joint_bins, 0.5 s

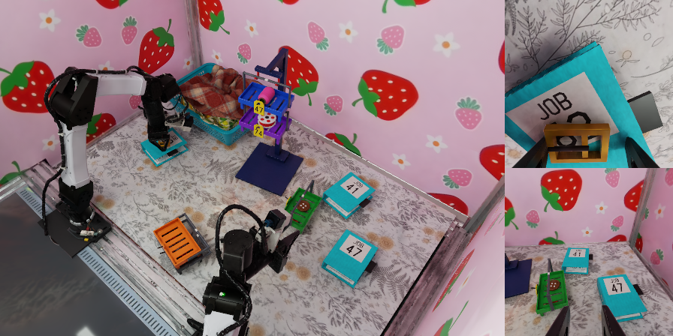R joints 28 24 20 -7 33 6, 252 -274 228, 98 -9 -17, -10 -100 0, 29. L joints 4 110 79 -59 1 45, 349 333 53, 1 -3 -100, -64 -76 2, 68. Camera -173 -534 1025, 49 43 -76, 65 -76 -1

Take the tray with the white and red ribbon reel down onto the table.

128 128 128 128 128 128 80 128 120 153 96 129 129 182
